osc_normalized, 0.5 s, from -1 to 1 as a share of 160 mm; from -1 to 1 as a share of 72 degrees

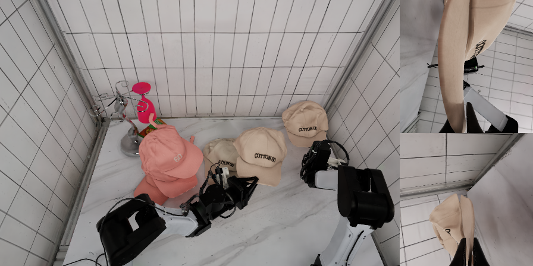R 487 -445 96, 79 -50 -35, -28 22 -94, 7. L 277 -122 201, 54 -84 -2, 20 11 97, 6. Camera -96 61 903, 64 0 -77, -1 -100 0

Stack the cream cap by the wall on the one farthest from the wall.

[-0.005, -0.008, -0.004, -0.001, 0.003, -0.003, 1.00, 0.000, 0.000, 0.000, 0.000, 0.000, 0.000, 1.00]
